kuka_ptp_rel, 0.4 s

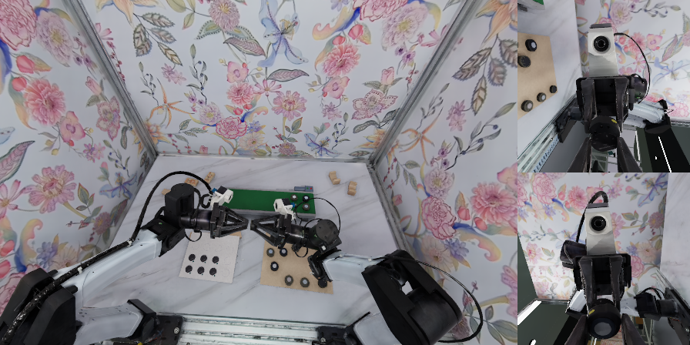R joints 30 91 27 76 -52 104, 245 -10 238, 13 98 14, -5 15 -99, 29. L joints -25 77 42 13 63 -72, 244 30 245, 3 -99 -17, 1 -17 99, 24. Camera -44 -36 809, 65 4 -76, 6 -100 -1

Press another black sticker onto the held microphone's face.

R: PTP_REL {A1 -0.09, A2 -0.02, A3 -0.01, A4 -0.04, A5 -0.17, A6 0.00}
R: GRIP(22.3)
L: PTP_REL {A1 -2.21, A2 1.55, A3 0.39, A4 2.44, A5 -2.01, A6 -1.51}
L: GRIP(20.1)
